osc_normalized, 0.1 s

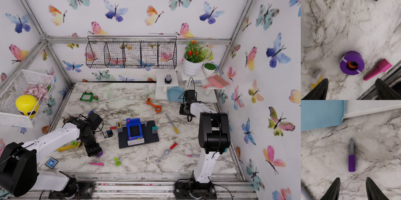R 449 -323 64, 48 -12 -87, -25 -97 0, 41. L 193 222 74, 0 0 -100, -86 -50 0, 79. Camera -125 -75 881, 63 -1 -77, 0 -100 1

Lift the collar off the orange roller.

[0.000, 0.000, 0.000, 0.000, 0.000, 0.000, 0.13, 0.025, -0.011, -0.059, -0.014, -0.028, 0.000, -0.65]
